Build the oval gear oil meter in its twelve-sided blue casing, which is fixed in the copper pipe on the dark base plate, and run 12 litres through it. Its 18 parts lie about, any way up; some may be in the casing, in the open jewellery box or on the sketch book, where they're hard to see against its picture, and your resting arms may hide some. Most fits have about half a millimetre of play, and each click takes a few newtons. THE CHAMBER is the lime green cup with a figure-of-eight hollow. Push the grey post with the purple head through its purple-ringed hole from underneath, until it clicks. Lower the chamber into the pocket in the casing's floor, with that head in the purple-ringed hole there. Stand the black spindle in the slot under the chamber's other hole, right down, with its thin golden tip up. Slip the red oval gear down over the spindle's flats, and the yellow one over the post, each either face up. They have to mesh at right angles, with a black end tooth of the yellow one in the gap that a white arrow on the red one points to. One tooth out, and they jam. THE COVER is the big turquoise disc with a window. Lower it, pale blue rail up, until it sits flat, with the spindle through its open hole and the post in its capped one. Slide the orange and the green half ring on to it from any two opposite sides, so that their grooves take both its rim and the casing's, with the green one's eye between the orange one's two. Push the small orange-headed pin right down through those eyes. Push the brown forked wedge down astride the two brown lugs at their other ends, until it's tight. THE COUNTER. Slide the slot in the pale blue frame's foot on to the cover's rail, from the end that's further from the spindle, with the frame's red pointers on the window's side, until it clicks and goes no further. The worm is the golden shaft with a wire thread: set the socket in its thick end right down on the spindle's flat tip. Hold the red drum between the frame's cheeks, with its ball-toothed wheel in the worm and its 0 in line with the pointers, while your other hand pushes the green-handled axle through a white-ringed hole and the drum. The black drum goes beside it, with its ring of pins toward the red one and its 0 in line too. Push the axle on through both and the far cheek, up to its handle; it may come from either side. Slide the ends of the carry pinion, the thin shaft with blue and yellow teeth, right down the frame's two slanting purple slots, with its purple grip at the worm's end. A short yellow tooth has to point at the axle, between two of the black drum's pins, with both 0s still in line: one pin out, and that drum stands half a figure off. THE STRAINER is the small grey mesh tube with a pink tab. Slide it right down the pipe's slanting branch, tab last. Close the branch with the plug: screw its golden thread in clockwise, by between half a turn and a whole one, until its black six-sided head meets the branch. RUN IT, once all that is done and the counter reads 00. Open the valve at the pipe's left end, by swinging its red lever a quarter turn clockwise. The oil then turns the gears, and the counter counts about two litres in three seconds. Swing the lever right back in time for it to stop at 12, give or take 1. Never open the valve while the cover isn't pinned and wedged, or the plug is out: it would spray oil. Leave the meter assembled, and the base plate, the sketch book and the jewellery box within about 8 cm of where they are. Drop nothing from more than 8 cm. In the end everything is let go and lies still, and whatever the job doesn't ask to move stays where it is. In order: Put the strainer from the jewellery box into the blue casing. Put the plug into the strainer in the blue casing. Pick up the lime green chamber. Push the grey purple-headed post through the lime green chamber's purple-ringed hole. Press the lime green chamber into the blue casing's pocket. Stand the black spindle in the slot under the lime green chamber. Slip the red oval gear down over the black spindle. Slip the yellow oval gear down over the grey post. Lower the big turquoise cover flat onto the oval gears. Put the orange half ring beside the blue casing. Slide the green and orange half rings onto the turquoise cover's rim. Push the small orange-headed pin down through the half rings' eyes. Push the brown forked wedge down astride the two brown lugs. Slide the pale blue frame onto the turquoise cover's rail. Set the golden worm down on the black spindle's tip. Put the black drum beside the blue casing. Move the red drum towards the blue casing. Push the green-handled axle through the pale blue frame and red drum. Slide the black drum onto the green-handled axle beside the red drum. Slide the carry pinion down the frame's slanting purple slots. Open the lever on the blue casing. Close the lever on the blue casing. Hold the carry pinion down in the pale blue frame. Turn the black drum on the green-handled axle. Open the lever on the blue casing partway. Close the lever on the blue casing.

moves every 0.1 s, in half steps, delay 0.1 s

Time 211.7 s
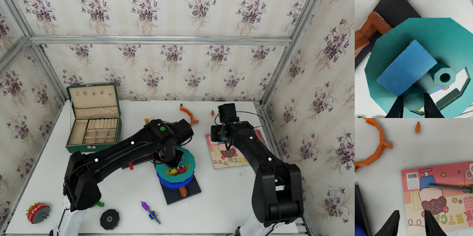C550 R547687382501585553600501497034 L493687347507599514590500457026

L502492503
L500492503
L498492501
L498492501
L498492501
L498494501
L500494500
L500494500
L500494500
L500494500
L500494500
L500494500
L500494500
L500494500
L500494500
L500494500
L500494500
L500494500
L500494500
L500494500
L500496500
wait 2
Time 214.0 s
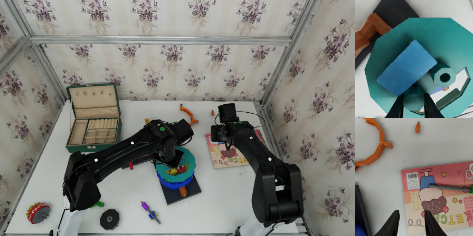C550 R547687382501585553600501497034 L493687347508599515590499457026

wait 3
L500502503
L498502504501500502490
L498502504
L498502504
L500502503
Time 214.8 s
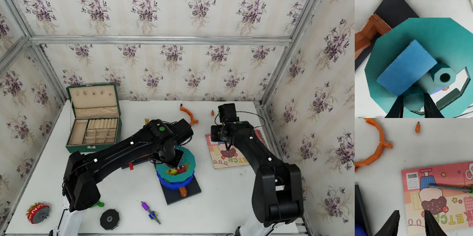C550 R547687382501585553600501497034 L493686347508599515590500457026

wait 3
L500504503
L500504503
L500506503
L500510500
L500510500
L499512498
L499514498
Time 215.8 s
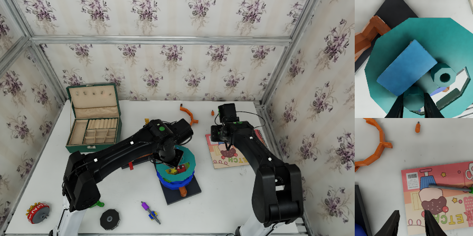C550 R547687382501585553600501497034 L493687348508598516590500457026

L499514498
L498518497
L498522497
L498522497
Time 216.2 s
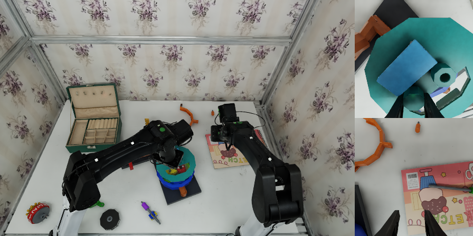C550 R547687382501585553600501497034 L493688348507598516590500457026

L499518498
L501516502
L500516500
L500516500
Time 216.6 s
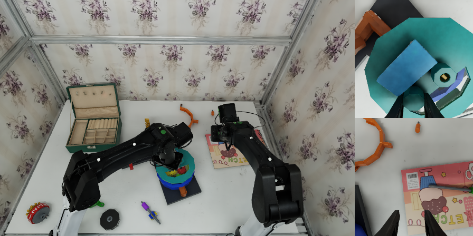C550 R547687382501585553600501497034 L493692348507599515590500457026

L500516500
L499516498
L499516498
L499516498
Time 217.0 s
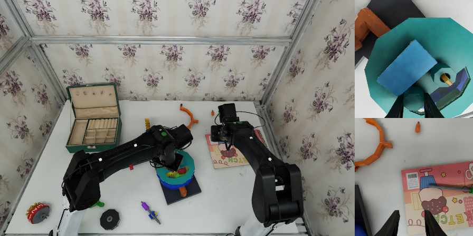C550 R547687382501585553600501497034 L493695348507599515590500457026

L502512499
L502512499
L500516500
L500518500
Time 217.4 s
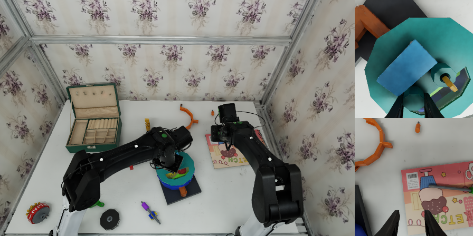C550 R547687382501585553600501497034 L493696348507599515590500457026

L500524500
L500526500
L500522500
L500516500
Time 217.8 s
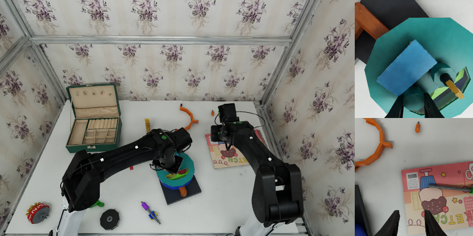C550 R547687382501585553600501497034 L493698348508599515590500457026

L500512500
L500510500
L500510500
L500510500
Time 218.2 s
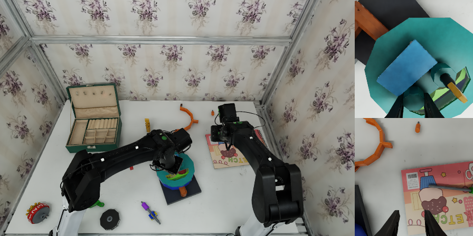C550 R547687382501585553600501497034 L493699348508599515590500457026

L500508500
L500508500
L500508500
L500508500
L500506500
L500506497
L500508497
L498512494497500502490
L497518492494500505490
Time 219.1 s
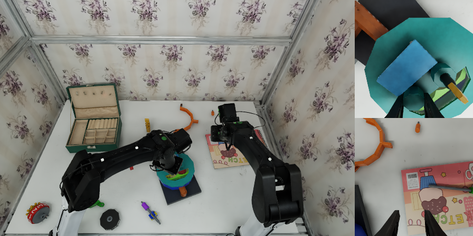C550 R547687382501585553600501497034 L493699348508598516590500457026

L494524492493500508490
L491528489492500509490
L490532487492500509490
L487538487490500510490
L485542484490500513490
L484548482488500514490
L482554481487500515490
L478558479485500517490
L478556479485500517490
L478556479485500517490
L478556479485500517490
L478556479485500517490
L478556479485500517490
L478556479485500517490
L478556479485500517490
L478556479485500517490
R491504517504494502500 L490530487492500509490
R483510536507488502500 L500502497498500501490
R481510540508486501500 L503496500500500500490
R471506561512480503500 L502498499500500500514
R465496578519476505500 L502498499500500500513
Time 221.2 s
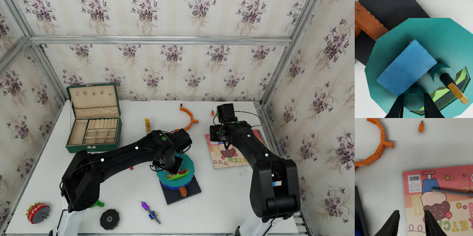C550 R546690385499585552600501501034 L493699348508598516590500457026

R462492588522474506500 L502498499500500500512
R459494590525470506500 L498486491
R458494592525470506500 L497474490
R459490588525470506500 L496466488
